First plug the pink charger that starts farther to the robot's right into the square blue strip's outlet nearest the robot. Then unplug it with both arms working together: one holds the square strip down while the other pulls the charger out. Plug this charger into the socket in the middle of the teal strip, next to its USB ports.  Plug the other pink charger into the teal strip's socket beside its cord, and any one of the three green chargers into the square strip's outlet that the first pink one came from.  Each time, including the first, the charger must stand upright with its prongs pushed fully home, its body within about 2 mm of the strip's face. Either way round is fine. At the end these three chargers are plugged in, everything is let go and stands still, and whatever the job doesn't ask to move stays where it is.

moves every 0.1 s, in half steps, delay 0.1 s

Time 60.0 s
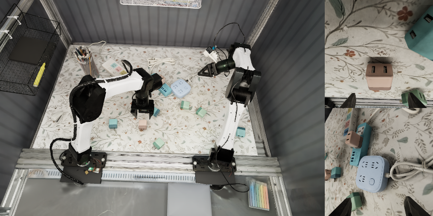C562 R556697411419558508549559565067 L480712350499595469600501498064

L500504485490502501500
L499504490492502502500
L500502494
hold
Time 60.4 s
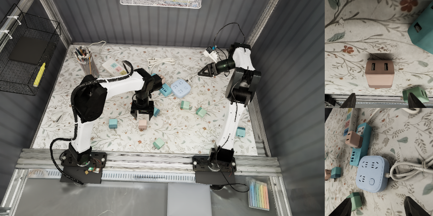C562 R556697411419558508549559565067 L479712349498594465600501497064

hold
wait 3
L498518501499496498500
L496534501499494496500
L496544499499492496500
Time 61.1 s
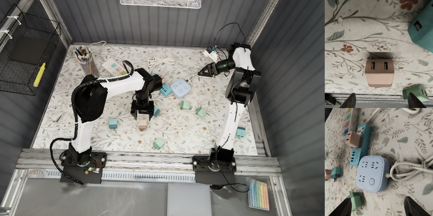C562 R556697411419558508549559565067 L479714348498593464600501497064

L496546499499494496500
L499540504501494496500
L502534506501496496500
L501532504
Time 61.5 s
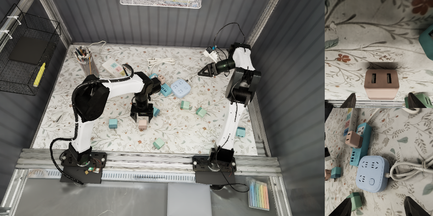C562 R556697411419558508549559565067 L479718348500593464600500498064

L499532502
L498530501
L498522501
L499514502
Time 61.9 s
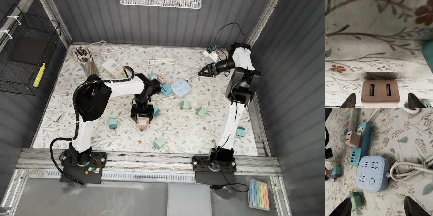C562 R556697411419558508549559565067 L479721348500593464600499498064

L496508501502496499465
L496506499500496500465
L496506499500496500480
L496506499500496500490
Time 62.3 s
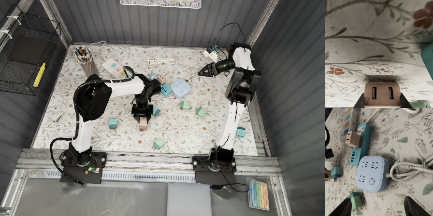C562 R556697411419558508549559565067 L480721348501593464600499499039

L496506499500496500490
L496506501500496500490
L496506501
L496506499
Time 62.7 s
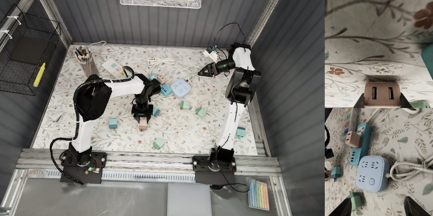C562 R556697411419558508549559565067 L480721348502593464600498500039

L496506499
L496506499
L496506501
L496506501
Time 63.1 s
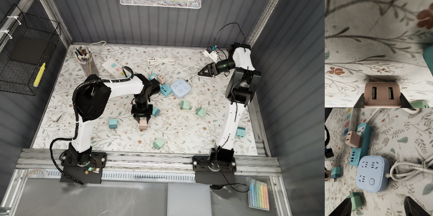C562 R556697411419558508549559565067 L480721348502593464600498501039

L496506501
L496504501
L496504501
L499472502504502499490
L500442506507504494490
L507400517512506486490
L515358529518508478490
L528332550526512469490
L531326562530514466490
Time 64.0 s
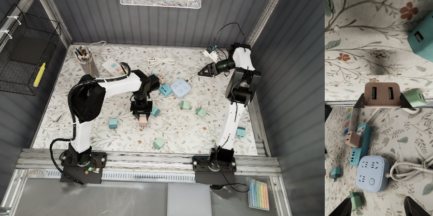C562 R556697411419558508549559565067 L482708352509595471600491499039

L531340568531518466490
L530354572531520466490
L532366580535522464490
L537376587537522464490
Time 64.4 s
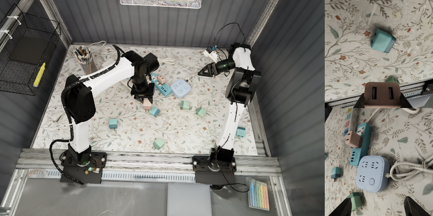C562 R556697411419558508549559565067 L487687366524596486596475490039

L538396593538524466490
L543414596538526468490
L540430590539526470490
L538434587541524471490
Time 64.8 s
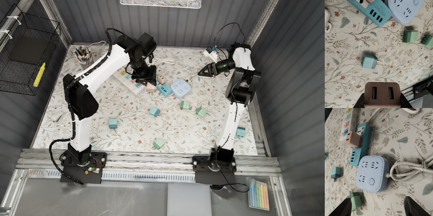C562 R556697411419558508549559565067 L492676382537593501591465476039

L536438571538522472490
L539438580543522470490
L542438590549524469490
L538442576544520472490
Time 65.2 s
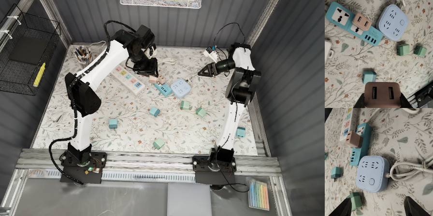C562 R556697411419558508549559565067 L494674390543590509586462467039

L539444582550520471490
L538442587555520469490
L536450594564522468490
L530450593569522467490
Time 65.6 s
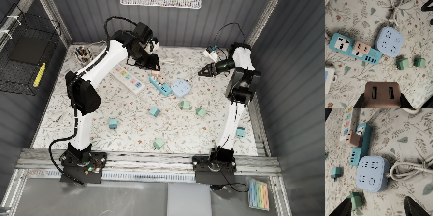C562 R556697411419558508549559565067 L496677401550585518582462456039

L527438590578522466490
L528418588585522462490
L528410586591522462490
L525414584594522464490
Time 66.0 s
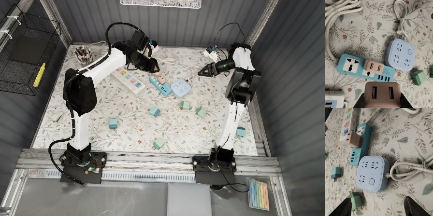C562 R556697411419558508549559565067 L495687409556577531576467444039

L519430578594520466490
L516440575595518467490
L516440562589516471490
L521424556584514473490
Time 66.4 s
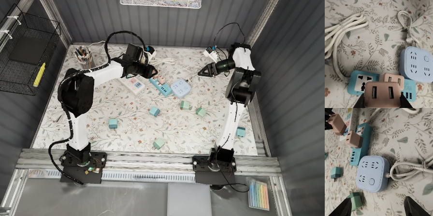C562 R556697411419558508549559565067 L492700414563563545570478433039

L526412553578514475490
L525414549568512476490
L521424542556510479490
L521438535545508482490
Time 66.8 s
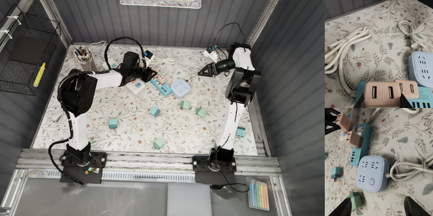C562 R556697411419558508549559565067 L493699417567551554568487428039

L519444530536508487490
L521444527532508488490
L520444523530506487490
L517450522530506487490
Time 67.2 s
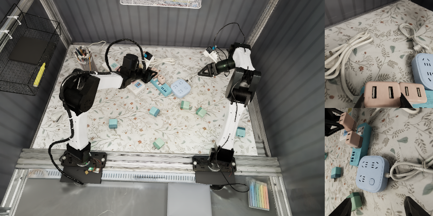C562 R556697411419558508549559565067 L493701418568548555567489427039

L516454520528506488490
L517452522526506490490
L518442524526506490490
L518436524526506488490
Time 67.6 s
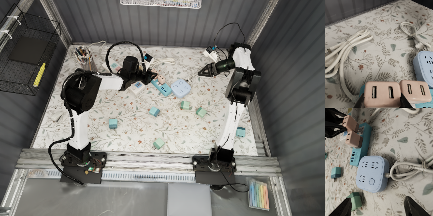C562 R556697411419558508549559565067 L493704418568548556567489427039

L517436522526506488490
L517436522526506488490
L517438522526506490490
L517438522524506491490
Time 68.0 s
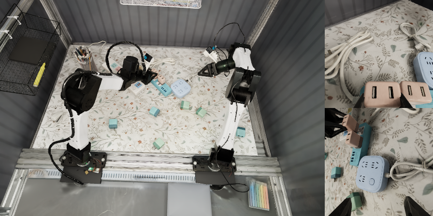C562 R556697411419558508549559565067 L493703418569546556567491426039

L515444521522506491490
L513448517519504492490
L511456516515502493490
L508466512511500495490
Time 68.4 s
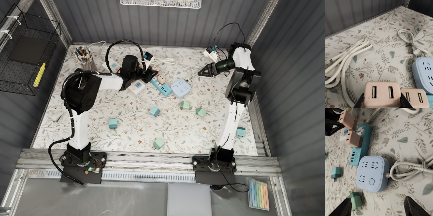C562 R556697411419558508549559565067 L495698420571541558565494424039

L504480507505500496490
L501492502
hold
hold
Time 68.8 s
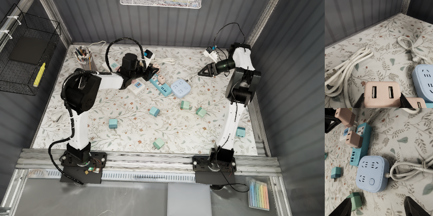C562 R556697411419558508549559565067 L495696421572538558565495424039

hold
L497510497
L494518495
L494524495
L494530493
L493540492
L493550490495500504490
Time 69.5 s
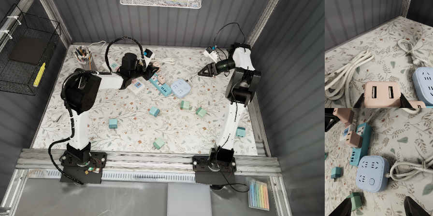C562 R556697411419558508549559565067 L495695422572535560565496424039

L492558488493500504490
L493556490493500504490
L493548490493500504490
L493540490495500504490
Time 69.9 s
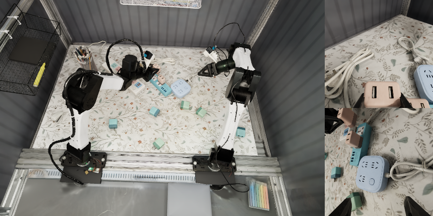C562 R556697411419558508549559565067 L495698422572536559565496424039

L493534490
L492536488495500504490
L492536488493500504490
L492538488493500504490
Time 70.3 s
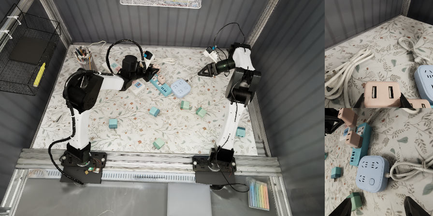C562 R556697411419558508549559565067 L495698422572535560565496424039

L493532492493500504490
L496522495
L498508499
hold
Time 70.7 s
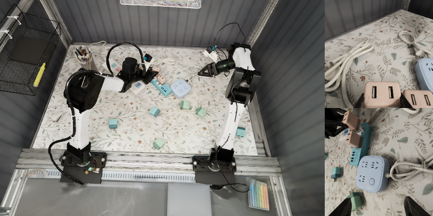C562 R556697411419558508549559565067 L494702420572538559565495424039

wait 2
L501502498
L501502498
L501506498
L502508499
L502510499
L502510499
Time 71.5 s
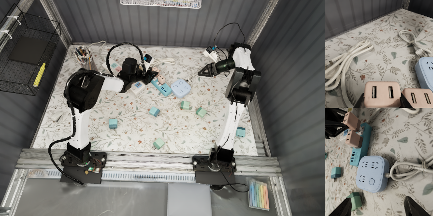C562 R556697411419558508549559565067 L494704420572539558565495424039

L502510499
L502508501
L502512501
L502514501
